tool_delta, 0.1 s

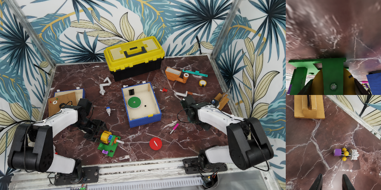R 334 822 370, 63 74 23, 59 -26 -76, 32. L -214 840 297, 50 86 -13, 32 -5 95, 59. Camera 882, -1 84 55, 100 1 0

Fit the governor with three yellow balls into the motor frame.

R509504500499508507500 L500500500500500500459
